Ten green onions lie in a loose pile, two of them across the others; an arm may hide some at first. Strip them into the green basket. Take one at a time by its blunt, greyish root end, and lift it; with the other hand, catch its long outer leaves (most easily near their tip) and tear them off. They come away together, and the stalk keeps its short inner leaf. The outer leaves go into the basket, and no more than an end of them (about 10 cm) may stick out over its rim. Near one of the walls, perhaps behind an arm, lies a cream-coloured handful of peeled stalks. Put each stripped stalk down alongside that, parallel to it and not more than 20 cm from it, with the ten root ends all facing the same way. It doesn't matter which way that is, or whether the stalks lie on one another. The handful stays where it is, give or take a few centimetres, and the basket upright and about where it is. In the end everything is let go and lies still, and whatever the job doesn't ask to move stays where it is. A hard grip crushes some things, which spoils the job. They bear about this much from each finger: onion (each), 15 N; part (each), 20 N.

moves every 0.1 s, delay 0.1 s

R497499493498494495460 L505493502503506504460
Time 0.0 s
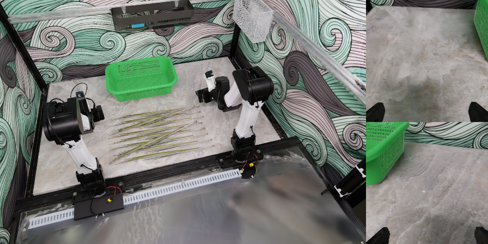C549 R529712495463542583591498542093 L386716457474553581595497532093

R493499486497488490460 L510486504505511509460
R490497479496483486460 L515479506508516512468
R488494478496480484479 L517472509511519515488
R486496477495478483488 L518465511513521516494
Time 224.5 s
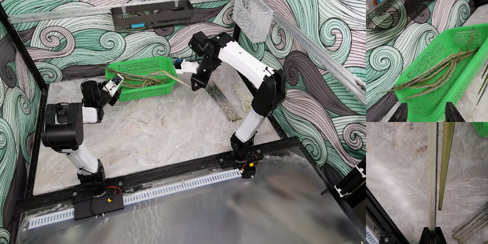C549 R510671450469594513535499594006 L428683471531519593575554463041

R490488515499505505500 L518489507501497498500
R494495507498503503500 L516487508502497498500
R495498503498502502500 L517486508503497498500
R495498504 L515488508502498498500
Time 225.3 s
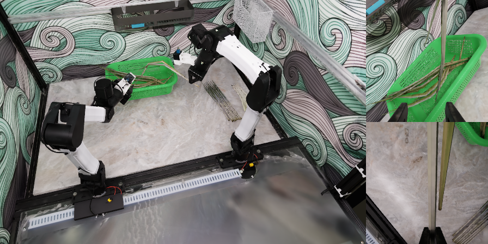C549 R508667455466593513541502591006 L439682471530519594576555465041

R498498502 L511494508
R498498502 L510494508
R498499502 L507495507
R499499502 L505496506
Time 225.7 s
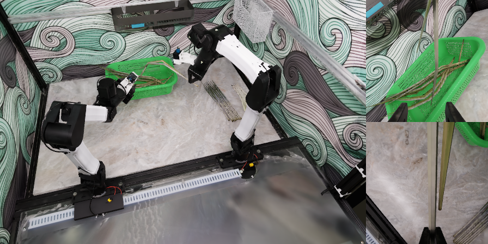C549 R507667455466593514541502591006 L441681472530519594576555465041

L504496506
L504496506
L505496505
L505496505
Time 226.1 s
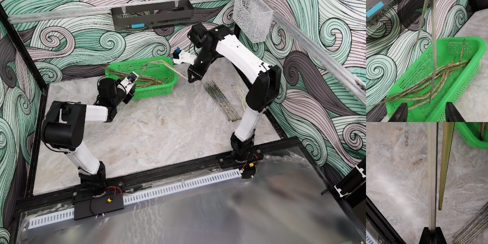C549 R507667456465593514541502591006 L441681472529519594576555466041

L504496504
L502496503
L501497502
L500498501
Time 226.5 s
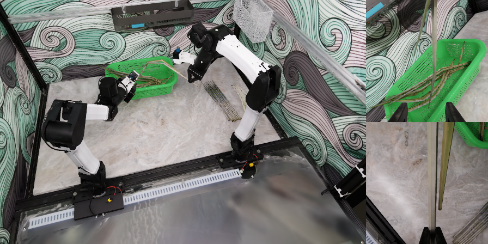C549 R507667456465593514541502591006 L442680473529518594577554465041

hold
hold
L509501512
L518503524
L519503526
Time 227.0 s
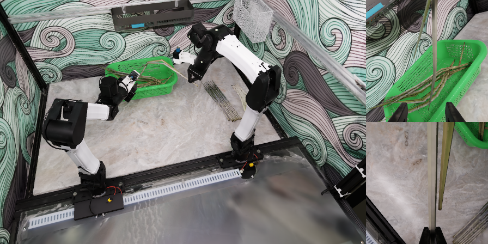C549 R507667456465593514541502591006 L445681477530519594577554465041

L517502529
L514498532
L512497530
L507498517
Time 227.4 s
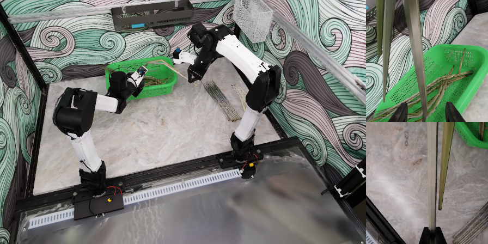C549 R507667456465593514541502591006 L451682487530518594576554465041

L501500505
L498499500500499500464
L499499500500500500464
L499499500500500500483
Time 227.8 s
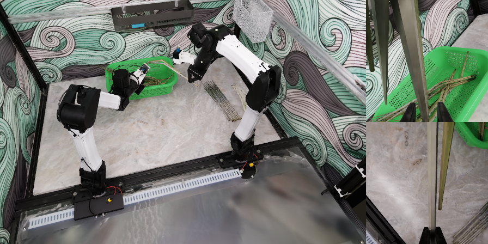C549 R507667456465593514541502591006 L451683488530518594577554465014

hold
hold
hold
R503505502 L497488506504500508500
R506509504500502499500 L495478512507500515500
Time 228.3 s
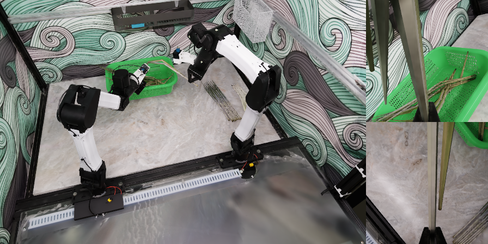C549 R507667456465593514541502591006 L451682488530518594577554465003

R509513505 L494469517509500522500
R510516504500502499500 L493469518510500525500
R511515504500502499500 L491474518508500527500
R511513503501502499500 L490478517507500529500
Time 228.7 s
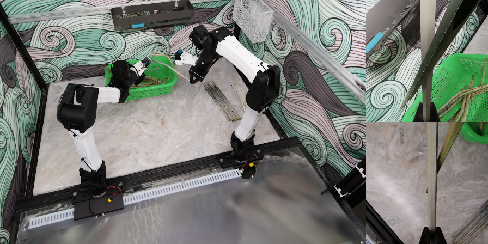C549 R510671458467593514544503590006 L451668495527510596564572474003

R511511503501502500500 L489482518506499529500
R511512503501502500500 L489485519506499530500
R512512503 L490487519505499530500
R512513501501502499500 L489486520505499529500
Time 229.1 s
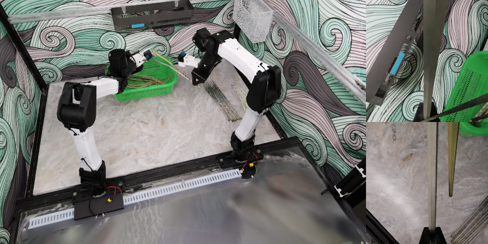C549 R513675461468593515547502588006 L449658500525506597543589484003

R513514500 L488482520506499529500
R512513501500502499500 L488481520507499529500
R512512503 L491483519506499529500
R511512503501502499500 L493485520505500529500
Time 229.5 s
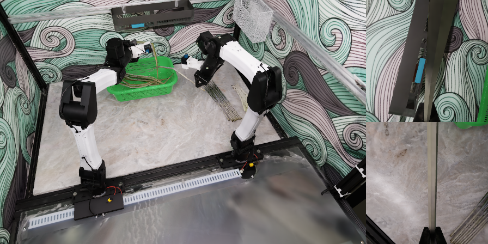C549 R517679462469594515550502587006 L446646507522500598520598496003

R522512501 L495498518499497523500
R534511500 L496510516494494517500
R543509499 L497521514490490512500
R531505496501497501500 L496524511490491509500
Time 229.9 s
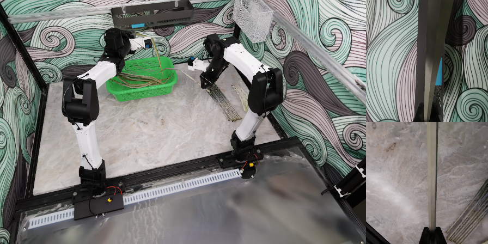C549 R527683465471594517554501584006 L444641512517501598503600499003

R526510496499500499500 L499527511488488508500
R526517497496505498500 L499528513487485509500
R527522499494512497500 L501534517486483509500
R525522502493518496500 L503544518484483510500
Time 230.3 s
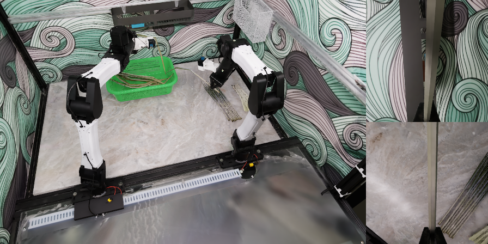C549 R535685466472594518558502582006 L445644515507508599498600492003

R519520503494519495500 L502555517484486510500
R517521503493520494500 L501561516484489509500
R517521503493519494500 L501557514486491508500
R518522503493520494500 L495552512488492508500
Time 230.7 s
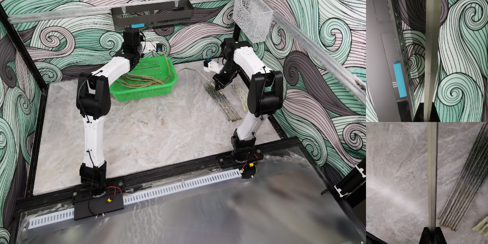C549 R541690468479596517572504569006 L448660522493522597492597477003

R519521503493521494500 L490549511489493508500
R518521502493520494500 L487544508490494507500
R517521502493520494500 L478541507490494507500
R517523501493520493500 L470539504490495507500
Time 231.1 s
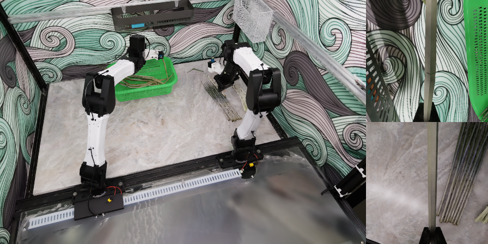C549 R545694470485598516582504557006 L447671524488529595488594469003

R516523499493519494500 L463536503490494507500
R518527497493518494500 L460539502490494507500
R518531496493516494500 L462548500488494507500
R518533495493514494500 L467553498486496507500
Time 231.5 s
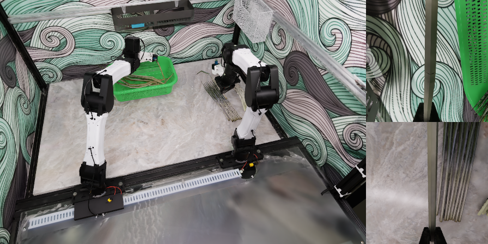C549 R549701471491599512591503541006 L435677526480533592486592464003

R515539492493510494500 L471557497486496508500
R513543488494506494500 L473558495486496508500
R511545485494504495500 L475556495487496507500
R509536488495503496500 L481549495488497506500
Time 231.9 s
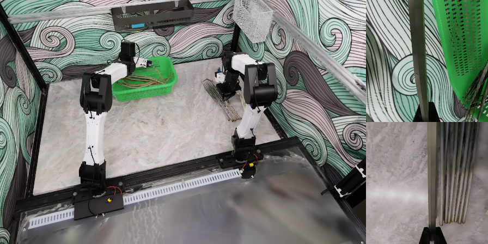C549 R552713468495600505594503535006 L427688526473540588483588455003

R508530491496502496500 L485547495489498505500
R508526492497502496500 L487542495490498505500
R508526490497501496500 L487539494491498505500
R507524488496501496500 L486537494491498504500
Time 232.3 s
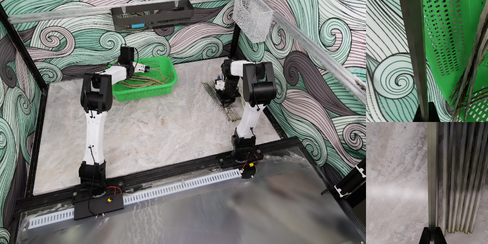C549 R553721467496600503594502534006 L424695526471544585481585450003

R507521489496501496500 L487534494492498504500
R506518490496501497500 L488531495493498503500
R506516489496501497500 L490530495493498503500
R506515489496501497500 L491529495493498503500
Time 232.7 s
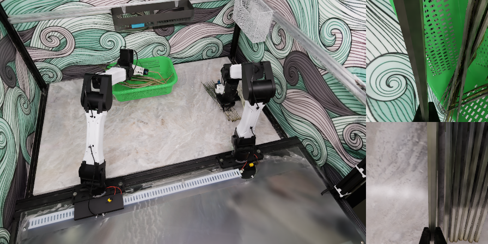C549 R554725467497600502594502533006 L422699526469546583481583448003

R506515488496501497500 L491529495493498503500
R506515487496501496500 L490528495493498503500
R506513487496501496500 L491526495494499503500
R506510488496501497500 L492523495494499503500
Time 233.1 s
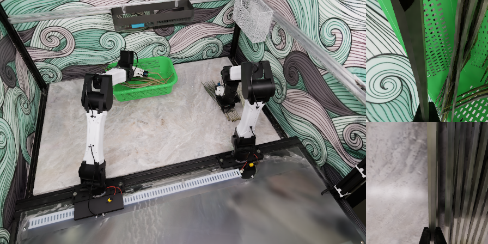C549 R554727466497600502594502533006 L421702526468547582481582446003

R506508489496501497500 L493521495495499503500
R505507489496501497500 L494520495495499502500
R505507488496500497500 L494521495495499502500
R505506488496501497500 L494521495495499502500
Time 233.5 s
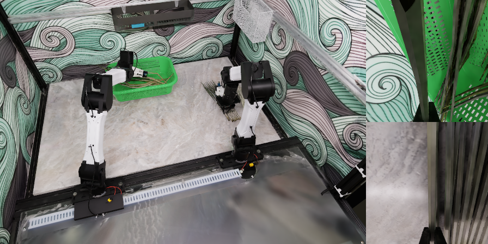C549 R554728466498600502594501533006 L420702526467547582480581445003

R504505489496500497500 L495519495495500502500
R503503492497500498500 L496513497497500501500
R502502495 L498504499
R501501495 L501499500
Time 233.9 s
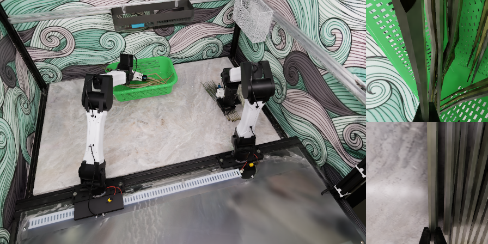C549 R555729464500600500594500533006 L419708524466550580479578442003

R500500497 L501497500
R500500498 L501497500
L501497500
L501497501
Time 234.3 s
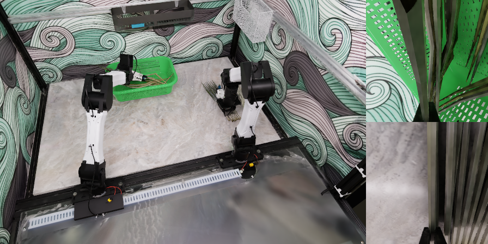C549 R556730463500600499594500533006 L419708524466550580479578442003

L501497501
L501497501
L501497501
L501497500
L501497500
L501497500
L501498500
L501498500
L501498500
L501498500
L501498500
L500498500
R500500500500500500513 L500498500500500500527
R500500500500500500513 L500498500500500500527
R500500500500500500508 L500498500500500500515
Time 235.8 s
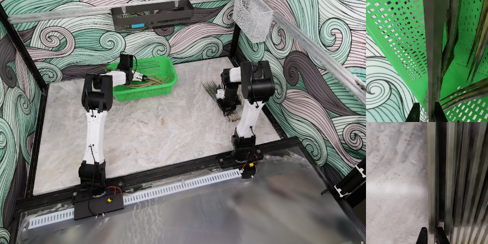C549 R556730463500600499594500533014 L419708524466550580479579442022

hold
hold
hold
R500479501503500501500 L504487492502501493500
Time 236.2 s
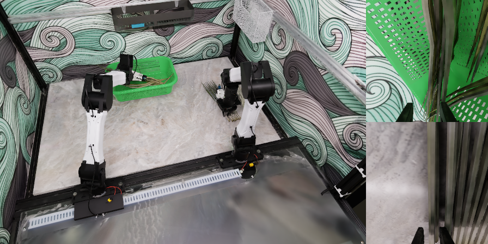C549 R556730463500600499594500533018 L419708524466550580479579442029

R499457502506500502500 L508476483504501485500
R497438509510500503500 L510464476506502479500
R494427518513500504500 L511452475509502475500
R492430521511500505514 L509449477510502473500
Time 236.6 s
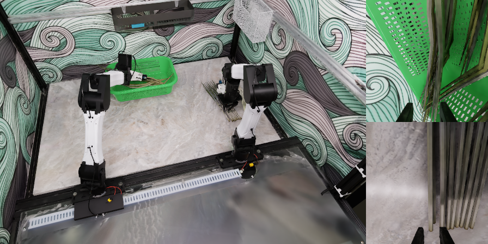C549 R555718465499600505594499533018 L421703519473552581487582443029

R490436519508500505514 L508456477508502472500
R490444516506500505508 L504470477506502474513
R490450515506500505500 L501481476504502476513
R491458512505500504500 L499487477503502479507
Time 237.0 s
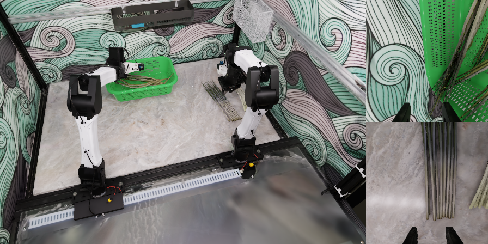C549 R553696474496598518595498533032 L422688510488549586510587452041

R492474507502500503500 L495488473505503477500
R494487502 L491486468507503475500
R495495499 L488487464509503473500
R495496501 L487486465511503472500
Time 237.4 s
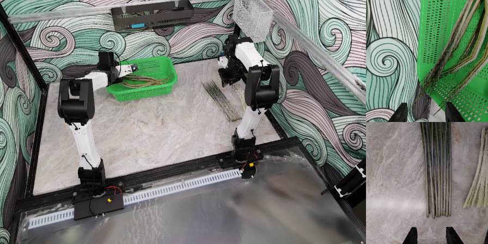C549 R553691475495598518595499532032 L417688499499550587529583453041

R495495503502499503500 L489487467512504472500
R495495504502499503500 L490488467512505472500
R495494504502499502500 L490488467512506472500
R497495504 L491486466513506472500
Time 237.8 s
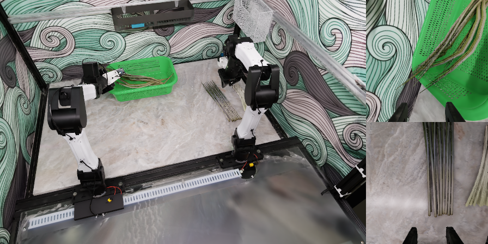C549 R552691475494598518595500532032 L411688488509543590548577458041

R498497503 L492486468512506474500
L495485473512506477500
L498485478511506480500
L502486486508506486500
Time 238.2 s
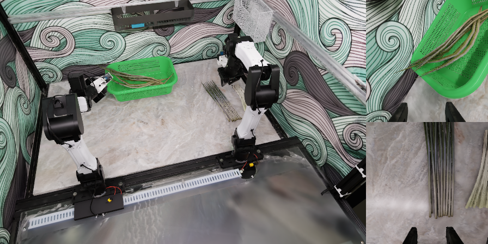C549 R552689476493598519595501533032 L405688477519532593565566464041

L502488488507505489500
L501489489506504490500
L498494487505503491500
L498495489504503492500
